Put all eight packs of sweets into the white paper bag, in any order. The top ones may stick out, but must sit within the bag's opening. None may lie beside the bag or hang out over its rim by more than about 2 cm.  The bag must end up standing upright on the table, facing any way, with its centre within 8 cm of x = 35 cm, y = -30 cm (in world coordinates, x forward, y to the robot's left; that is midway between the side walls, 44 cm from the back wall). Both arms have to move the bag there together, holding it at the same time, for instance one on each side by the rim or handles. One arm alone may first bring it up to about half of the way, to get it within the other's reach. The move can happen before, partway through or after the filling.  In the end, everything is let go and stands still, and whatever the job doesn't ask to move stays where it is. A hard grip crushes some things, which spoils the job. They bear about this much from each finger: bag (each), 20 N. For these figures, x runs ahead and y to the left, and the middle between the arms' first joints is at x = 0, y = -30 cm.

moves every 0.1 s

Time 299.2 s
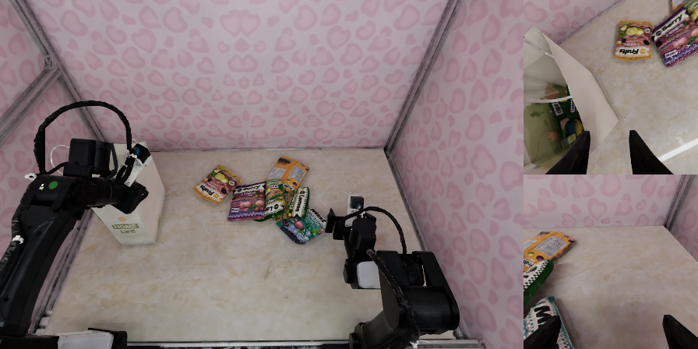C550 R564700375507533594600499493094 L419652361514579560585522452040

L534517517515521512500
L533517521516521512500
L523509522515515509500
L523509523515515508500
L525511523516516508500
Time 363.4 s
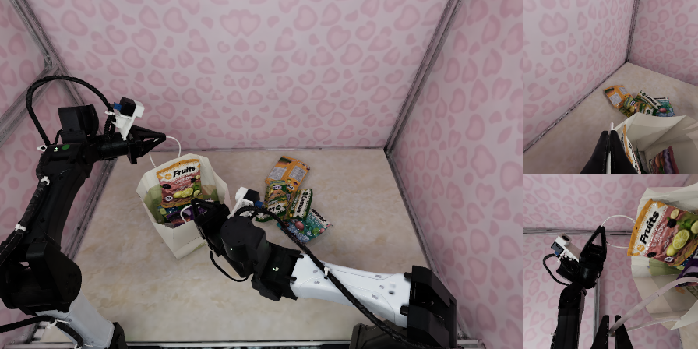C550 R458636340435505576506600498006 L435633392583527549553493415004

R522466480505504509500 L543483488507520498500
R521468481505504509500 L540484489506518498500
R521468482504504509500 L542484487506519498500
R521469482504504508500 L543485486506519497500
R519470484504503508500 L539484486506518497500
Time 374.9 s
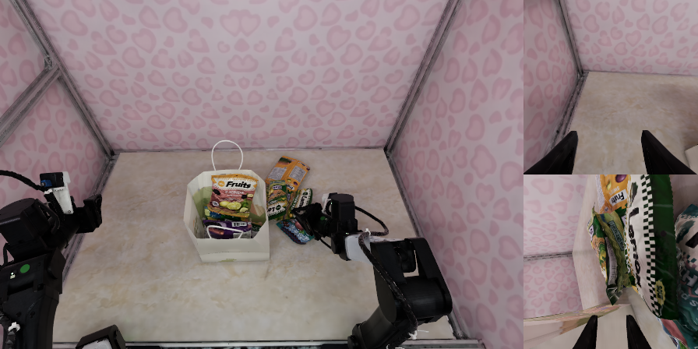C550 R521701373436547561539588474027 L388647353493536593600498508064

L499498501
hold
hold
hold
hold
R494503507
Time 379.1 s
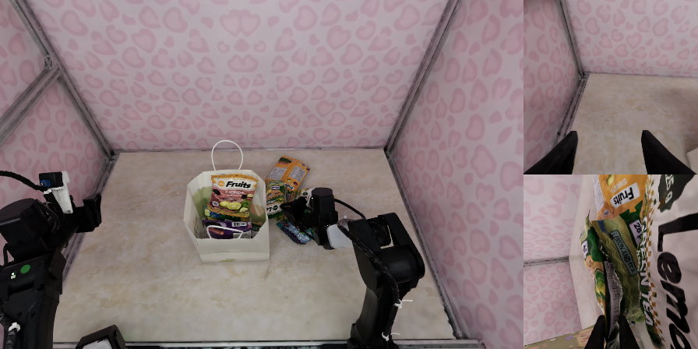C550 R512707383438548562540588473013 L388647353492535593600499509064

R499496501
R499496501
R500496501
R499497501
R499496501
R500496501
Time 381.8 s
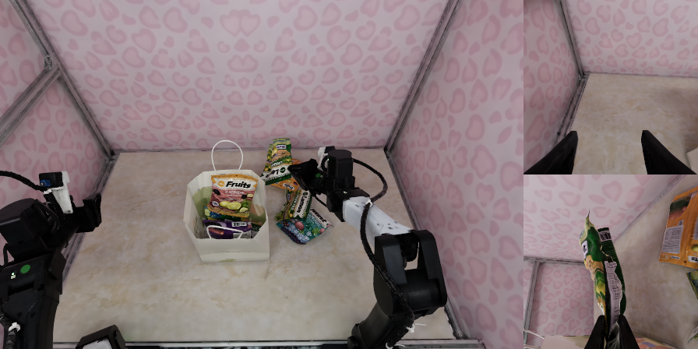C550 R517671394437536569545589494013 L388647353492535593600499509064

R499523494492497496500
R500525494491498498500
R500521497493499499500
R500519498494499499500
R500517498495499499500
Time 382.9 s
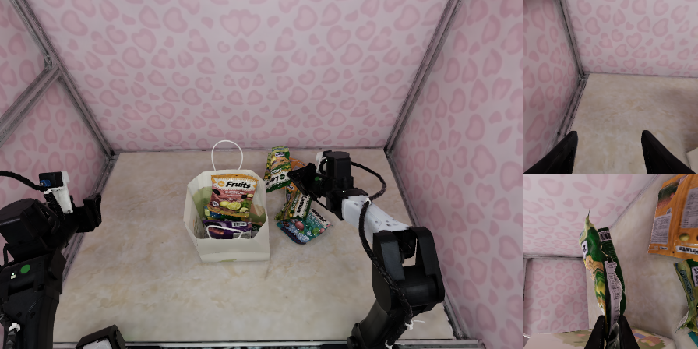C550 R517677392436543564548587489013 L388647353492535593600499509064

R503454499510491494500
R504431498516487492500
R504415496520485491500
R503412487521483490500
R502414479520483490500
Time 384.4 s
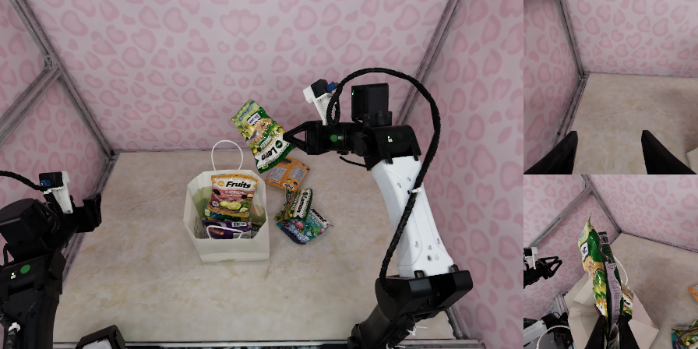C550 R510616371416537540555550567013 L388647353492535593600499509064

R469513476503483489500
R475514482501486491500
R472519482501485489500
R474526484501486486500
R481524488500490488500
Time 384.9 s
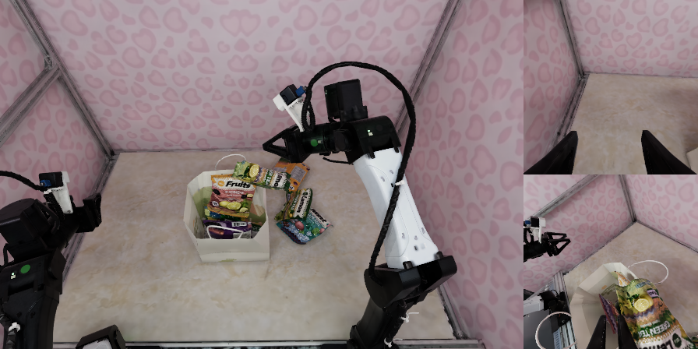C550 R497619365414544525543539581011 L388647353492535593600499509064

R500500500500500500500
R500500500500500500500
R501498500
R496500494
R497500494
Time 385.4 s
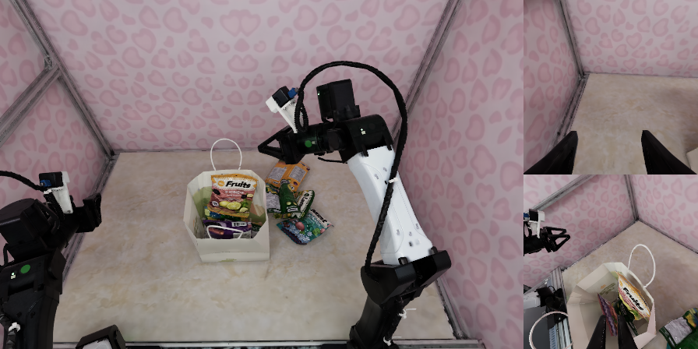C550 R496619366414544525543536583011 L388647353492535593600499509064

R499500495
R499500495
R499500495
R500500496
R500501496
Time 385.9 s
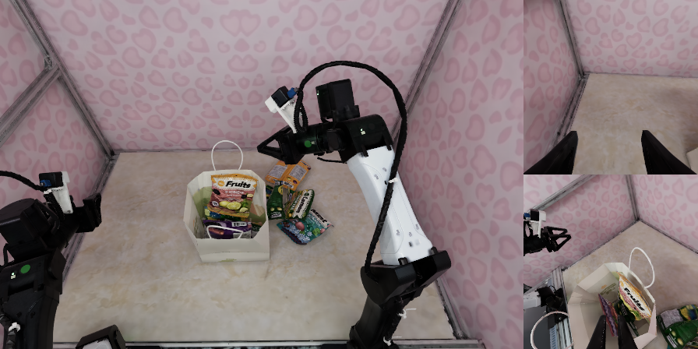C550 R496619365414544524542536583011 L388647353492535593600499509064

R500501497
R500502497
R501501498
hold
hold
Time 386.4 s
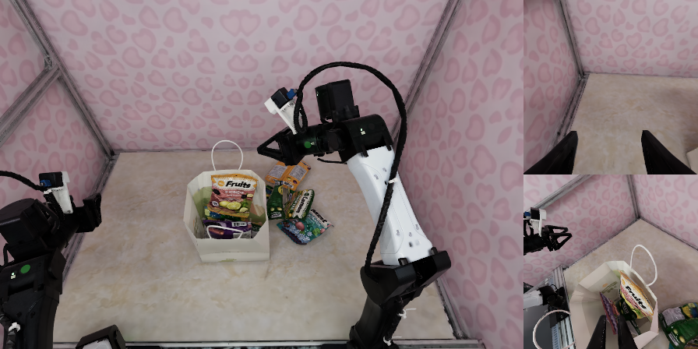C550 R496620365414545524542537583011 L388647353492535593600499509064

hold
hold
hold
R508511506495505502523
R515522512490509503523
R513520511491508503513
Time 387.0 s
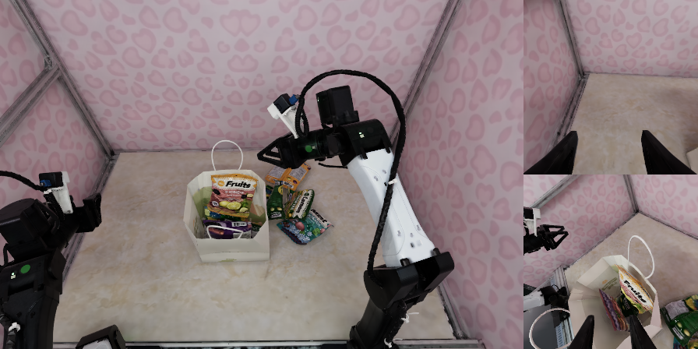C550 R498625366415547524546544577033 L388647353492535593600499509064

R516519515491510505500
R517519515492510507500
R515518511492509506500
R517518513492510507500
R516520513492511508500
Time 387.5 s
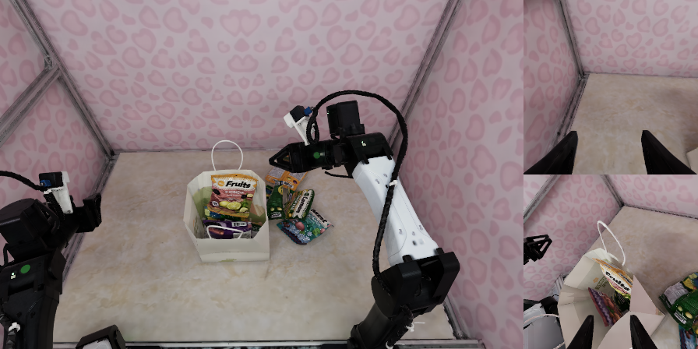C550 R505636370416547528553557562034 L388647353492535593600499509064

R515518510493510507500
R517519512493511507500
R517520513493511508500
R516519510494510507500
R517522510493511507500
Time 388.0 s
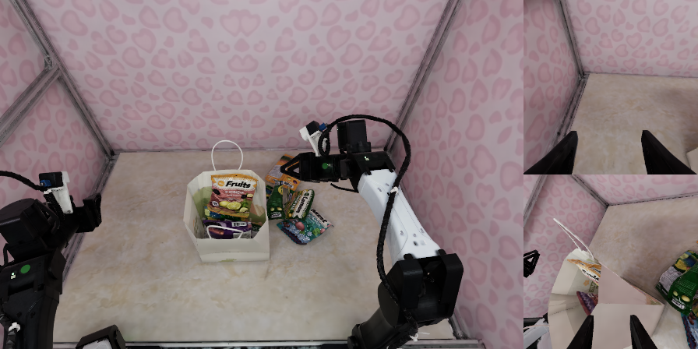C550 R512649373418547534557569544034 L388647353492535593600499509064

R518523510493511508500
R516520508494510507500
R518522509494511507500
R518523509494512507500
R517521507495511507500
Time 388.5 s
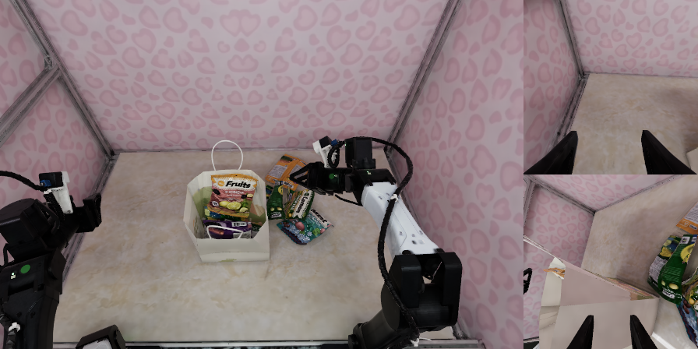C550 R519662375420546539557578524034 L388647353492535593600499509064

R518523508494512507500
R519525508494512507500
R518522507495511507500
R519525507494512507500
R519526507494513507500
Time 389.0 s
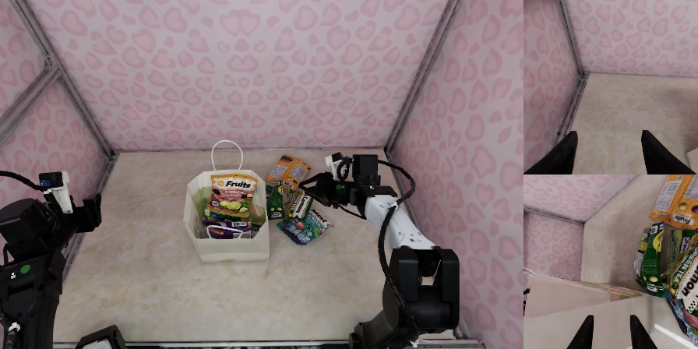C550 R526674376424546546553584505034 L388647353492535593600499509064

R517525506495512506500
R519529506494513506500
R521532507493514507500
R520531507494513506500
R521536507492514506500
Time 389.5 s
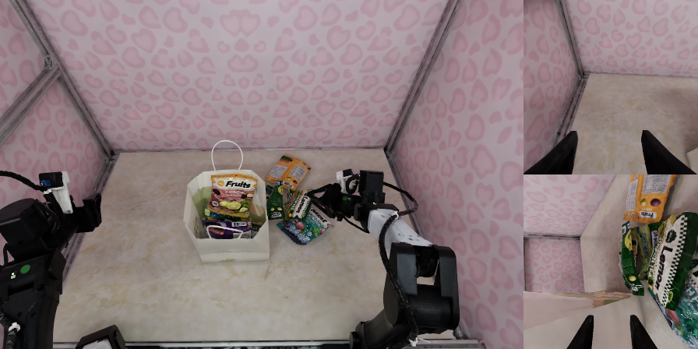C550 R533685376427544552545588487034 L388647353492535593600499509064

R520535506492513505500
R520534505493513505500
R518531504494512504500
R514527504495510503500
R512523504496509502500
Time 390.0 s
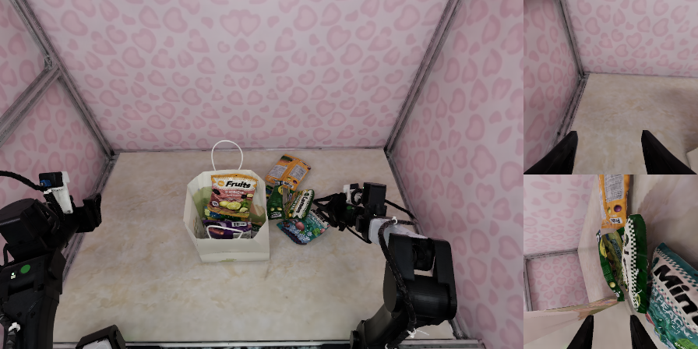C550 R538695376431545557536589473034 L388647353492535593600499509064

R511520504497508501500
R510518502498507500500
R509517502498506500500
R509517501498505500500
R509518501497505500500
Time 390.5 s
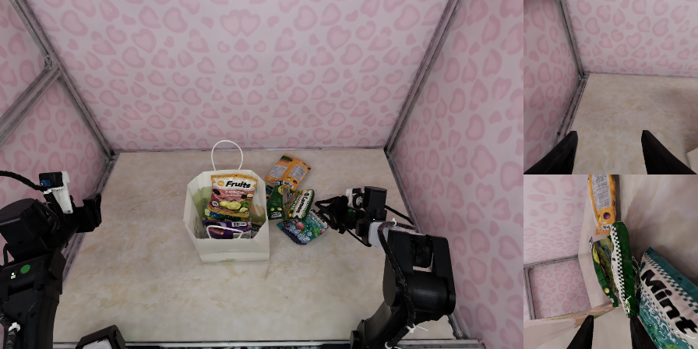C550 R540698377433545559532589469034 L388647353492535593600499509064

R509518500497505500500
R507516499497504500500
R506514499498504499500
R505512500499503499500
R505511499499503499500
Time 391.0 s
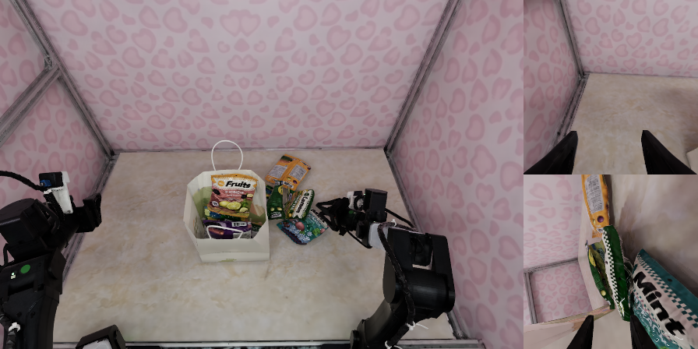C550 R541700377434545560531589467034 L388647353492535593600499509064

R504511499
R505511499
R504509500
R503505501
hold
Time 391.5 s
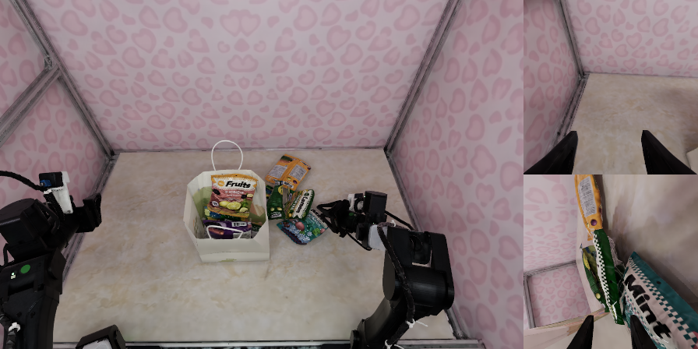C550 R542703376436546561531589465034 L388647353492535593600499509064

hold
hold
hold
hold
R495504508499499499500
R491507516
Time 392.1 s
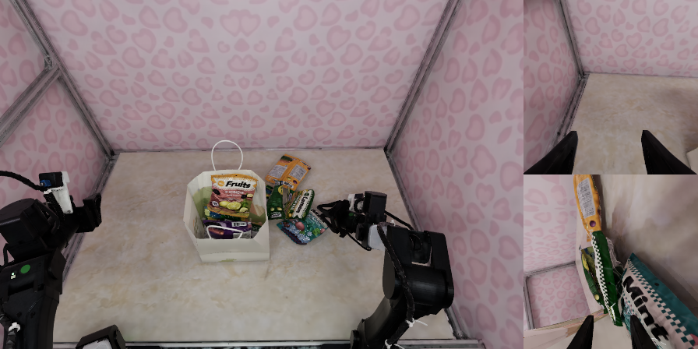C550 R542704377436547561531588464034 L388647353492535593600499509064

R492505516
R490500520502500498500
R489501519
R489503520
R492501516
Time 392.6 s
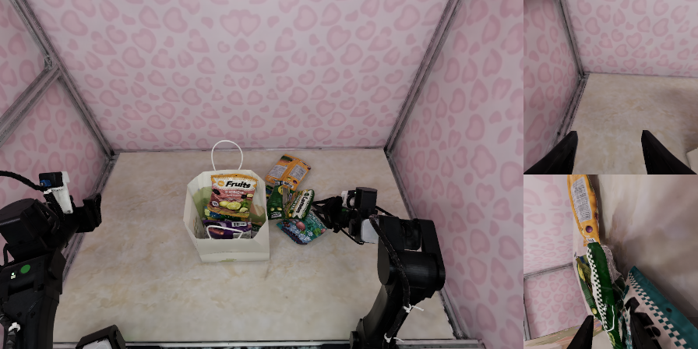C550 R538707383436548560532588464034 L388647353492535593600499509064

R494501513
R494501511
R492501512
R491502511
R491502510
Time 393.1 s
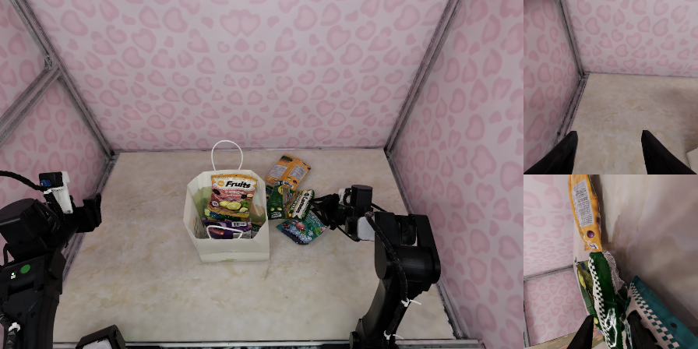C550 R537708386437547561532588465034 L388647353492535593600499509064

R491503509
R492504508
R493503506
R495503503
R495502502
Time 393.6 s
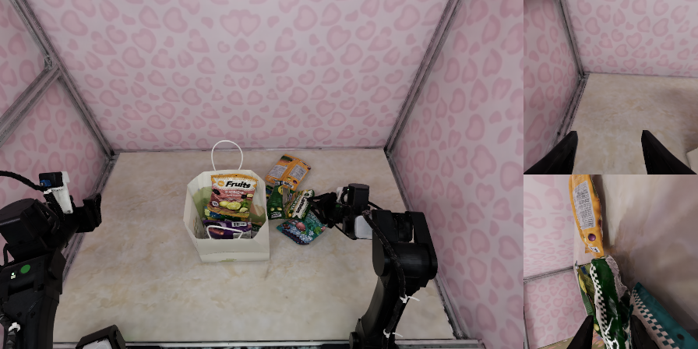C550 R535709388437547562532588465034 L388647353492535593600499509064

R496502502
R496502502
R496502501
R497502500
R498502499
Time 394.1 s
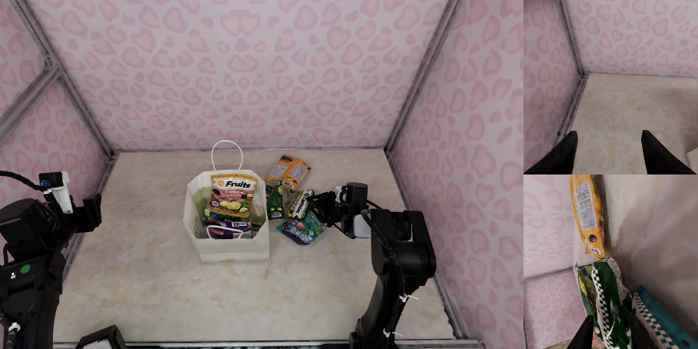C550 R535709389438547562532588465034 L388647353492535593600499509064

R498502498
R499501498
R499501498
R499501498
R499501498
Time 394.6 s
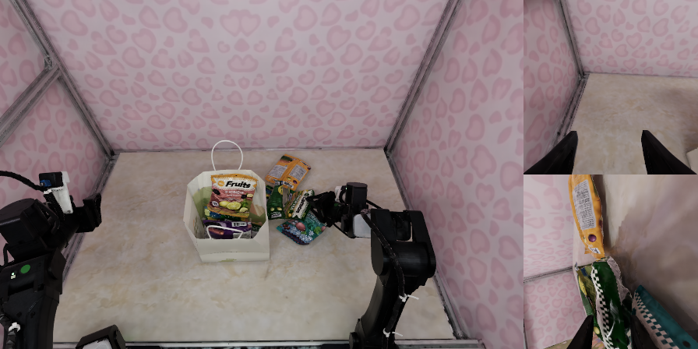C550 R534709389437548562533588465034 L388647353492535593600499509064

R499501498
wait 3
R500501499500500500495
R500500499500500500495
R500500499500500500494
R500499500501500500494
R500499500501500500494
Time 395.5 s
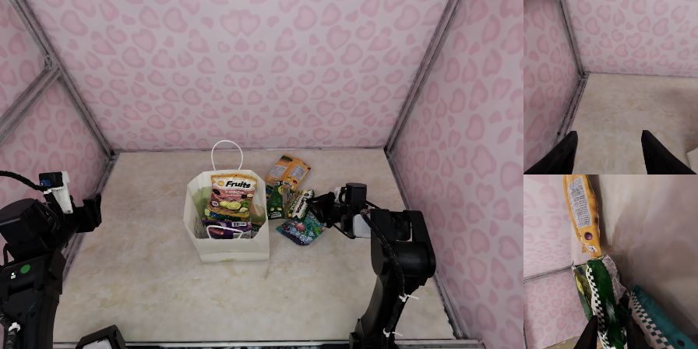C550 R534710388437549561533587463025 L388647353492535593600499509064

R501498501502500500494
R501497502502500500494
R501497502502500500494
R501497502502500500494
R501497502502500500494
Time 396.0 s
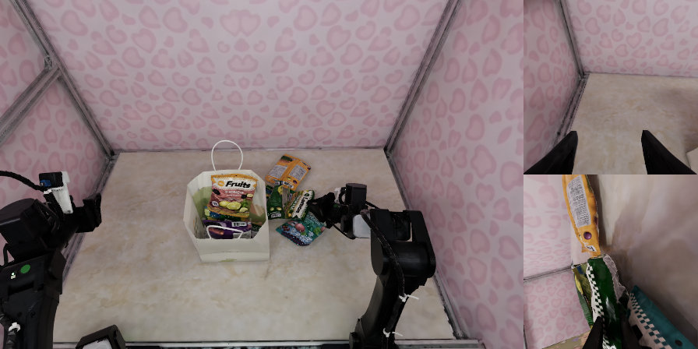C550 R534710388437549561533587463015 L388647353492535593600499509064

R501497502502500500494
R501498502501500500495
R501498501
R501498501
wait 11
R505489496
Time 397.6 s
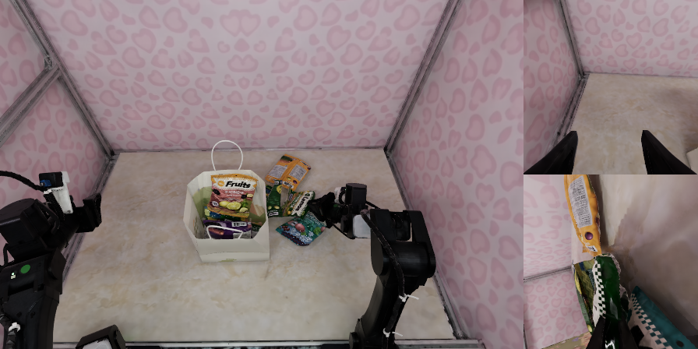C550 R534709388437549561533587464011 L388647353492535593600499509064

R510479491
R512465487
R513453487
R507443490506496498500
R500438493508493496500
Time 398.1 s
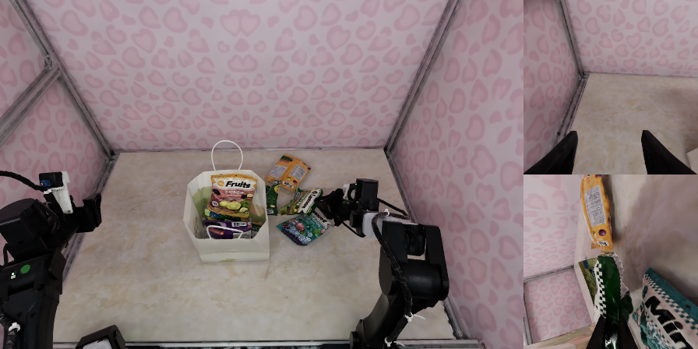C550 R539698384438550561534587463011 L388647353492535593600499509064

R495437496511489493500
R494439495513488491500
R494460494509490493500
R496478493505494496500
R498491494502496498500
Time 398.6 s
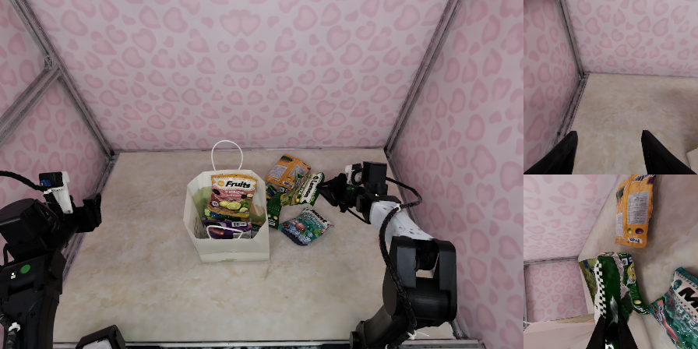C550 R538683384436549559544586476011 L388647353492535593600499509064

R498493496
R498490499503498500500
R498488501504499500500
R499488501504499500500
R500488502504499500500
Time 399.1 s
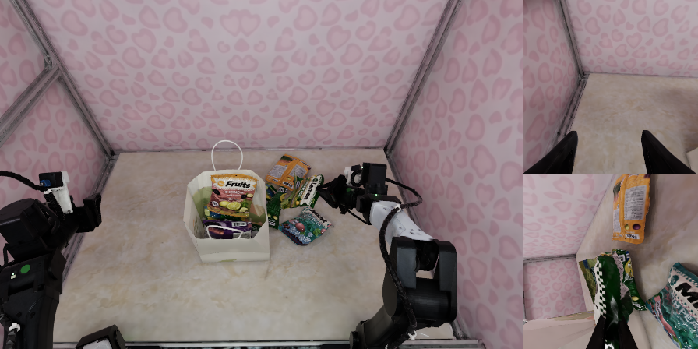C550 R538683383436550558545586476011 L388647353492535593600499509064

R500490502504499500500
R500494501
hold
hold
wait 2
R500479499505497496500
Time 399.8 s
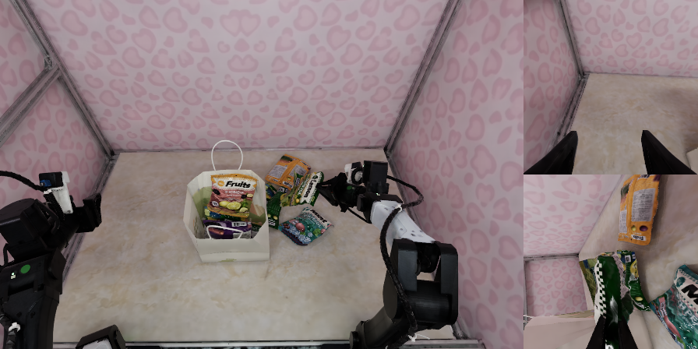C550 R538680383435548559545587479011 L388647353492535593600499509064

R500457498510493492500
R498437496514490489500
R496428492516488487500
R493436486513487486500
R492446482509487486500
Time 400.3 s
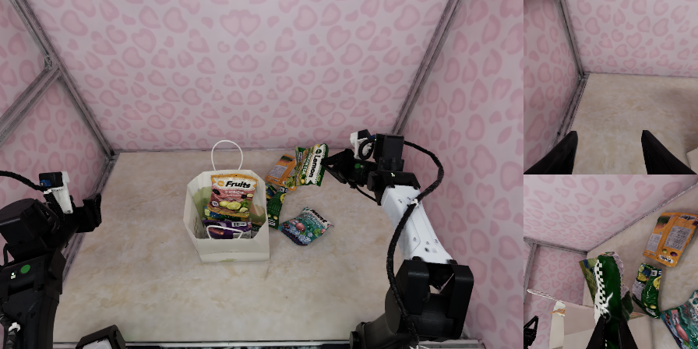C550 R538651384435542563559581506011 L388647353492535593600499509064

R488453480507488487500
R486454479506488488500
R480456478506487488500
R476456479507487487500
R465471482505486486500
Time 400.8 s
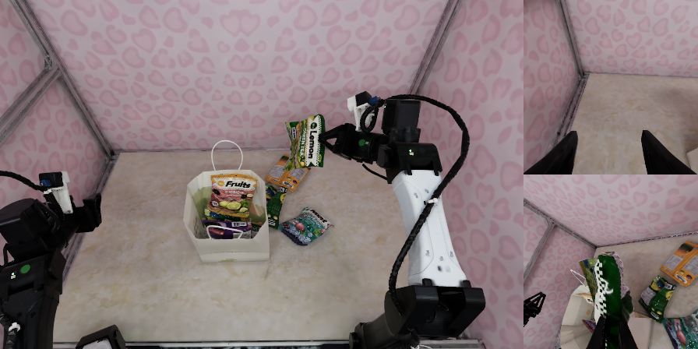C550 R530622377430538561567566535011 L388647353492535593600499509064

R458488486503486485500
R457509492500488484500
R460519497499491484500
R470523501498495485500
R470522503500495485500
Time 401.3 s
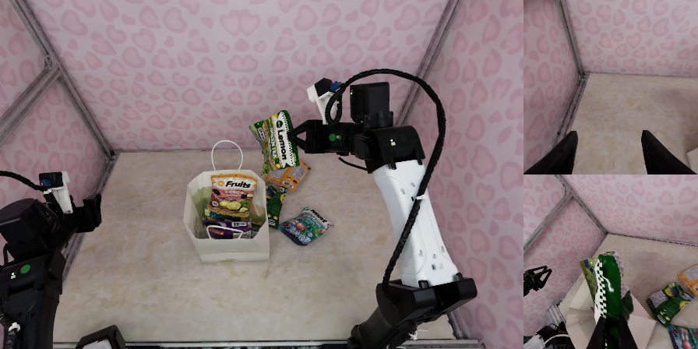C550 R511616371425544550566551554011 L388647353492535593600499509064

R468522503503494484500
R472521504503495485500
R470522504503495485500
R469522505504495484500
R470522506504496485500
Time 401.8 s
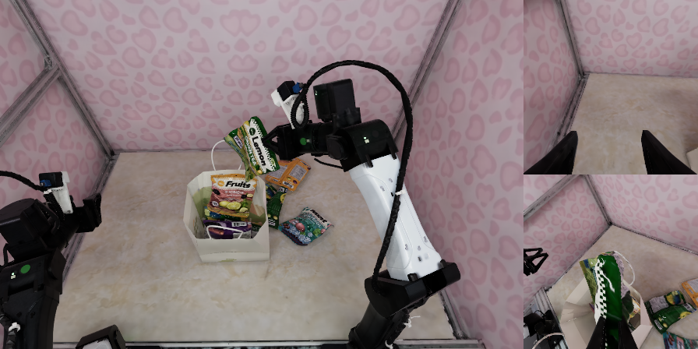C550 R497617368425549545564536568011 L388647353492535593600499509064

R468524504505495485500
R467525503506495484500
R470523504505496485500
R475532505504495482500
R482543507503495478500
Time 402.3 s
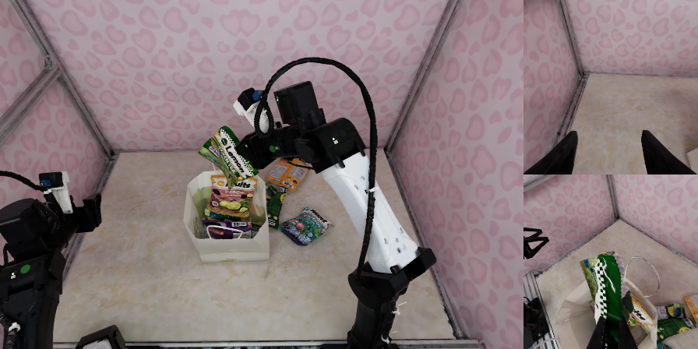C550 R483620365427555541559520579011 L388647353492535593600499509064

R488555507501495473500
R490563506500495471500
R493566505499495470500
R495567505499496470500
R498554506499498476500
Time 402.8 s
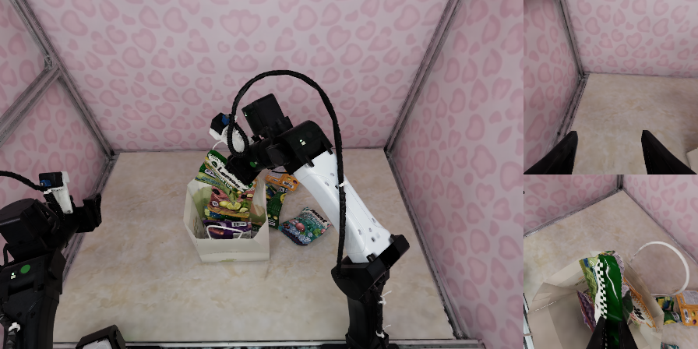C550 R477635363440572535552502586011 L388647353492535593600499509064

R500558506498499475500
R502559508498499475500
R502552508498500478500
R502555509497500479500
R502559508495501479500
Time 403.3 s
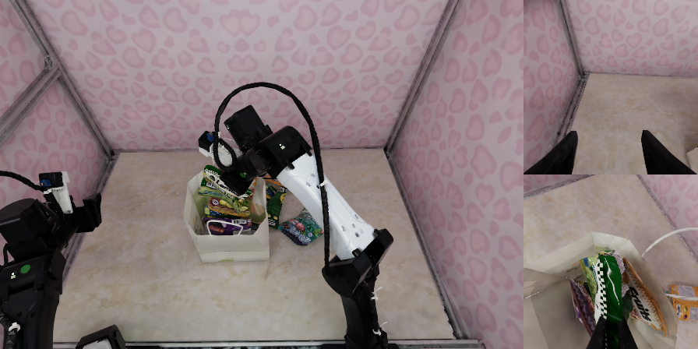C550 R475644363450580533546493588011 L388647353492535593600499509064

R503556508495501480500
R505550508495502482500
R506552508494503482500
R508548508495503483500
R508541508496503484500
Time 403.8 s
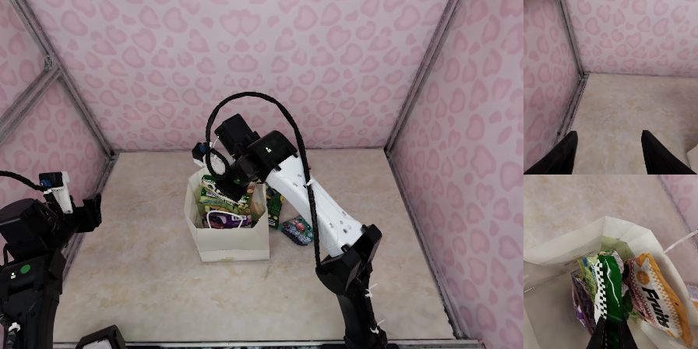C550 R473651363455584530542490590011 L388647353492535593600499509064

R509541508496504485500
R508543508495504484500
R509543508495504484500
R508544508495504484500
R509541508495504486500
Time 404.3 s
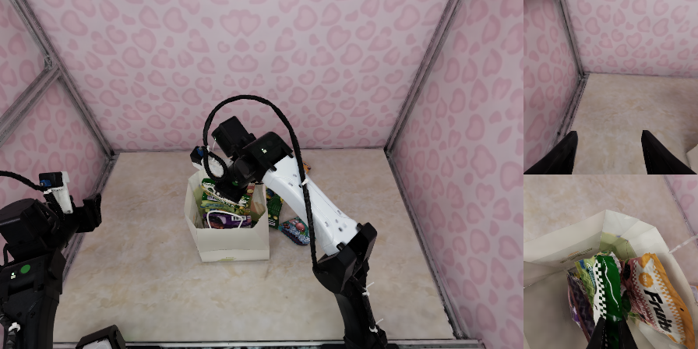C550 R472654363458586530540489591011 L388647353492535593600499509064

R509539507495504486500
R509538506494505487500
R509538506494505487500
R509537506494505487500
R509537506494505487500
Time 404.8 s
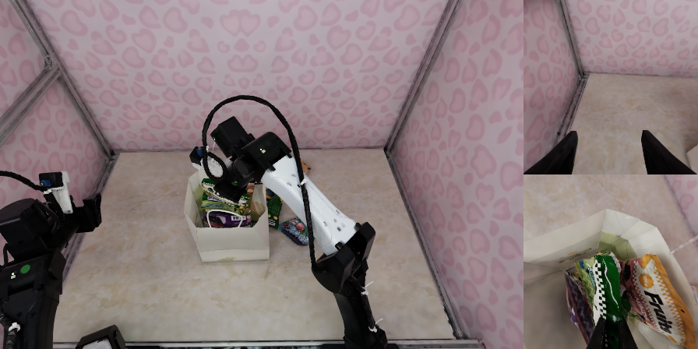C550 R472654364459586530540488591011 L388647353492535593600499509064

R510536504494505488500
R511532501494504489500
R511522496494503491500
R509514495495502494500
R508511495496502495500
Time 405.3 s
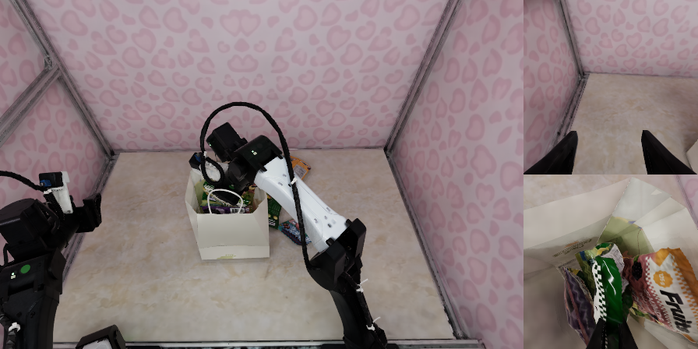C550 R472661366465589529541487590011 L388647353492535593600499509064

R507508496497501496500
R507508497497501496500
R506507498498501497500
R506507498498501497500
R505506498498501497500
R505506498498501497500
R505506499498501498500
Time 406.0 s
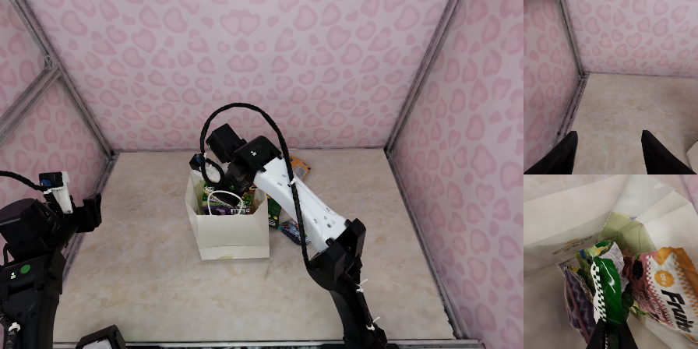C550 R473661365466590529542487590011 L388647353492535593600499509064

R503503500499501499515
R500500501500500501515
R498498502501500502509
R493489505503499506500
R492487506504499507500
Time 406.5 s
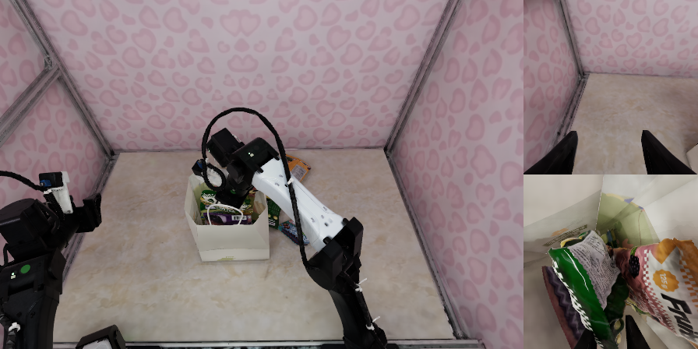C550 R475666363472593525542489590025 L388647353492535593600499509064

R492485506505499507500
R492484506505499507500
R491484507505499507500
R492484506505499507500
R492484507505499507500
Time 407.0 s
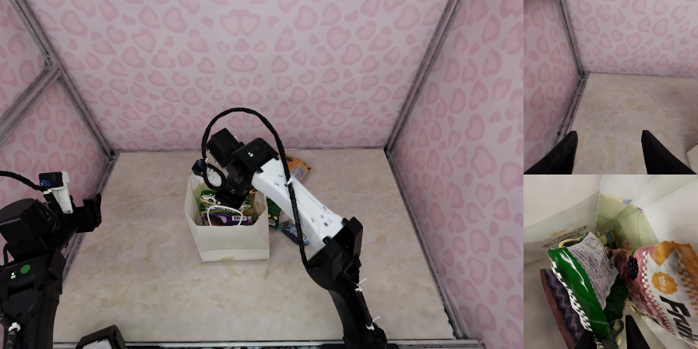C550 R475665364472592525542488590025 L388647353492535593600499509064

R493485506505499506500
R495486504504499505500
R497488501503499504500
R499489499502499503500
R500490498
